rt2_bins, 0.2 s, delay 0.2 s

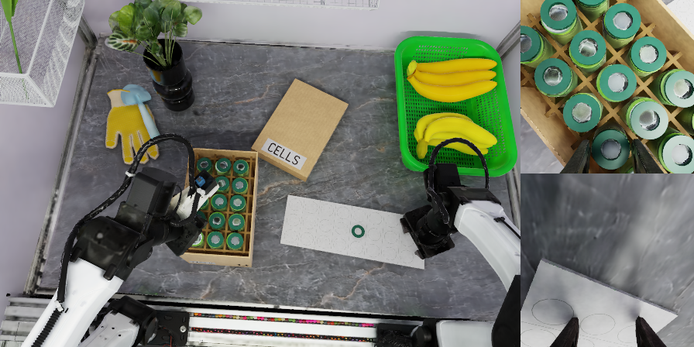R 217 -297 18, -9 0 -100, -91 -41 8, 49. L 210 190 162, 35 -33 -88, -67 -74 0, 37. Camera 43 53 901, 34 2 -94, 6 -100 0

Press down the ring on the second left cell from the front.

0 128 128 128 128 128 128 116 127 129 146 122 112 128 152
